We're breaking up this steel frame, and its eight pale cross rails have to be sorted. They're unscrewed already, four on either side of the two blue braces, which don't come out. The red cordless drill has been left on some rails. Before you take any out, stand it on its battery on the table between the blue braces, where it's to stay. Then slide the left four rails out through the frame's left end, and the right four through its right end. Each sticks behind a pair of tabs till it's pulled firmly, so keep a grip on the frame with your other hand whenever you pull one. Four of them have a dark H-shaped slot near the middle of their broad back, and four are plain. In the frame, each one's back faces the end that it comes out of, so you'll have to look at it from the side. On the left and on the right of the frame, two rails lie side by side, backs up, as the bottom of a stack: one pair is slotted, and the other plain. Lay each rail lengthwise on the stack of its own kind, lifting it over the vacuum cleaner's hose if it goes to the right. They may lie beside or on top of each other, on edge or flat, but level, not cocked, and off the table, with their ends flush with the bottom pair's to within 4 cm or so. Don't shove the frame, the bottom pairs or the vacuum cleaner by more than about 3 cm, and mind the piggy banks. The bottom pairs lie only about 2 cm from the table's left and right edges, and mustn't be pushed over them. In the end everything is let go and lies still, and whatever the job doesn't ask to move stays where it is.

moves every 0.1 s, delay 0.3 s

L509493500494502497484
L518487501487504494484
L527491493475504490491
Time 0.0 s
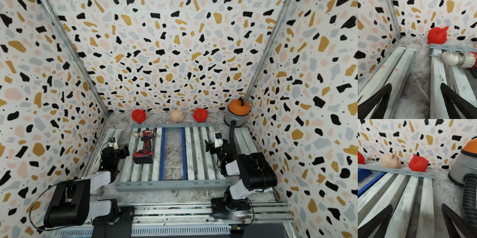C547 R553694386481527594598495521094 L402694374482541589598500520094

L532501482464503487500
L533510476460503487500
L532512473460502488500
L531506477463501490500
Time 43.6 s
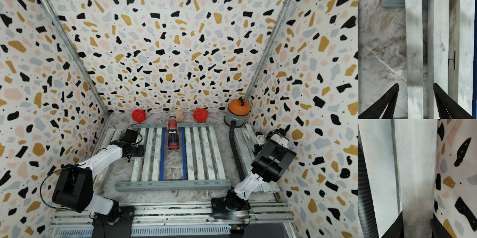C547 R624705366505597525600494502034 L434701366505592540600493501066

R499502498
R499502498499501501518
R499502498499501500518
R499502498499501500516
R507498501
R510496502501502496500
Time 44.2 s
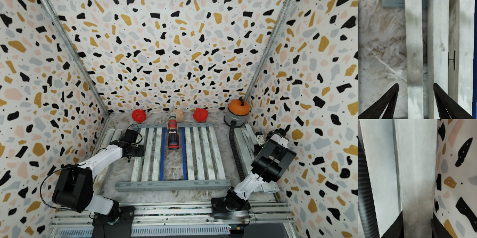C547 R623706366503597525600496502042 L434701366506592540600494501066

R510496502501501496500
R507497500500501498500
R504498497498501499500
R502483494497500500500
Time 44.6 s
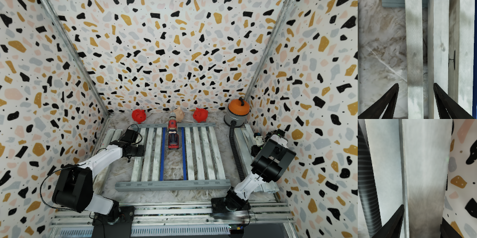C547 R621707365501597524600498502050 L434701366505592540600494501066

R499469491496500501500
R501455491497500500500
R502447492499500498500
R501448492501501497500
R499453493502502496500
R484468492502503496500
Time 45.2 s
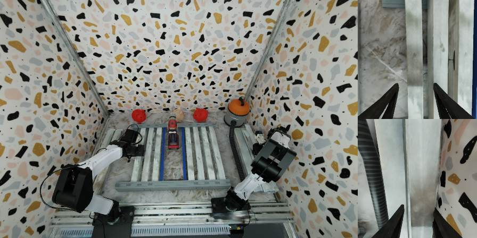C547 R621700365499598521600501502050 L434701366506591540600493501066

R471479492502504497500
R453488490501504498500
R440494489500504499500
R436497487500505499500
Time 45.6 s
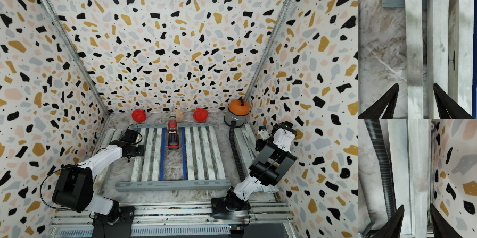C547 R620688364502597524600498500050 L434701366506591540600493501066

R437497486500507499500
R439497487501508499500
R440498488501509499500
R441499489501509499500
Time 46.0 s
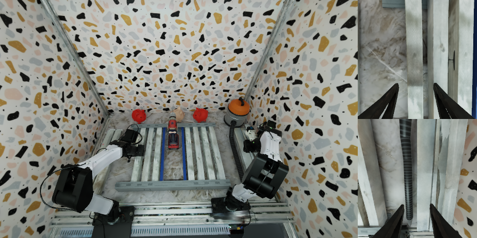C547 R598687361500597524600499501050 L434701366506591540600493501067

R442499489501510499500
R442499491502510499500
R442499493504511499500
R441501496505510500500
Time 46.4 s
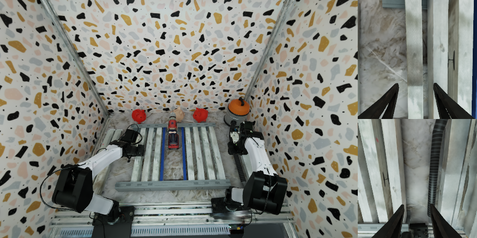C547 R574687358499597523600501502050 L434701366506591540600493501067

R441502499506510501500
R440505504508510502500
R438508509508509503500
R437511513508508504500
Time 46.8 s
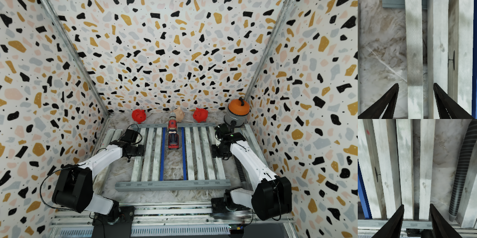C547 R551688354497597523600502504050 L434701366506591540600493501067

R435511516510507505500
R436510519511506506500
R435509521512505507500
R445507521511504507500
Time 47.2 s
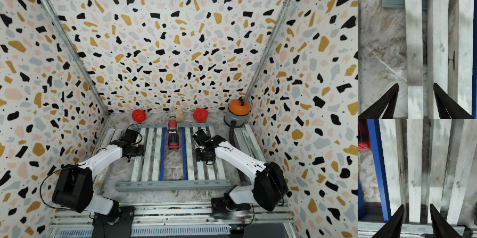C547 R529693351496597522600504504050 L434701366506591540600493501067

R453506519510503506500
R468501517509503504500
R478497515508502502500
R487494514507502501500
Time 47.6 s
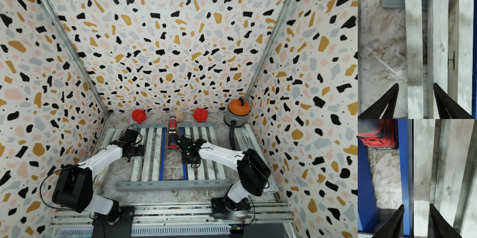C547 R511701351492597524600507505050 L434701366506591540600493501067

R493492513507501501500
R496492513507501500500
R497492512507501500500
R497493512507501500500
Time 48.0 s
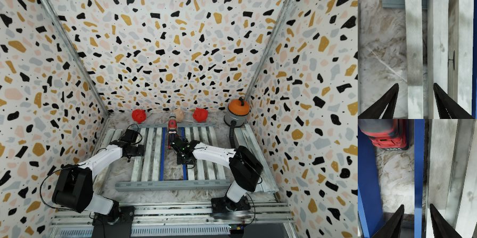C547 R505703352491596525600508504050 L434701366506591540600493501067

R497493512506501500500
R497493510505501501500
R497495507504501501500
R499498504
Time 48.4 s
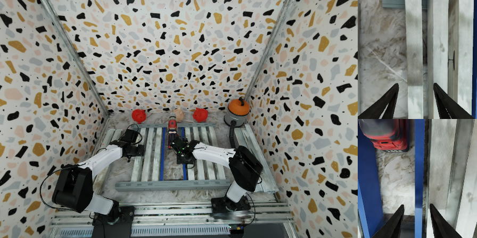C547 R505702353491596527600508504050 L434701366506591540600493501067

hold
hold
hold
hold
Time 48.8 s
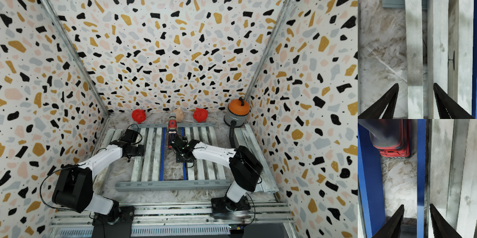C547 R504701355491595531600509504050 L434701366506591540600493501067

R500500499499500500478 L500501500500500500485
R500500499499499500478 L500501500500500500485
R500500499500499500488 L500501500500500500491
hold
